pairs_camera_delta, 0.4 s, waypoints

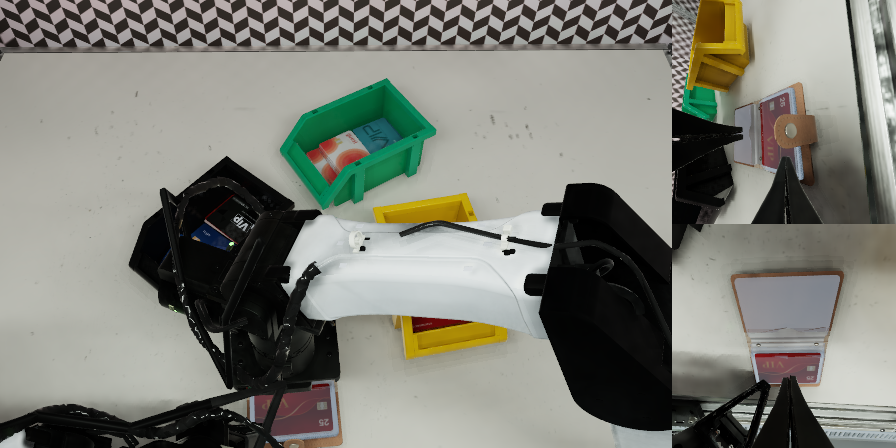R -49 166 692, 0 53 85, 100 -8 5, 0. L -83 223 694, 55 -7 83, 0 100 9, 0. Camera 715, 0 -58 -81

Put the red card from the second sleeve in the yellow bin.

R: position x=+3 y=+39 z=+12 rotation rx=+0.2 ry=+0.0 rz=-0.3 | L: position x=-3 y=+2 z=+2 rotation rx=-0.1 ry=-1.2 rz=+0.8
